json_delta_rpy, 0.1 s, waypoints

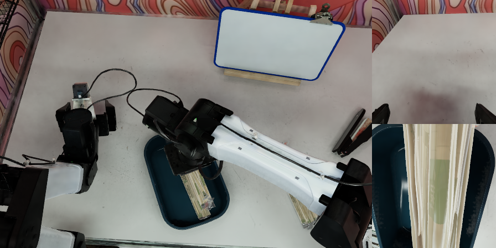R 220 57 120, 7 5 -100, 43 -90 -1, 23. L 370 331 74, 87 24 -42, 21 -97 -11, 91. Camera -14 58 838, 42 2 -91, 7 -100 1

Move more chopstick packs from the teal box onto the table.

{"right": {"position": {"x": -1.5, "y": -1.6, "z": -4.1}, "rotation": {"roll": -1.1, "pitch": 0.6, "yaw": -0.1}, "grip": 0.20}, "left": {"position": {"x": 0.1, "y": 0.0, "z": 0.2}}}
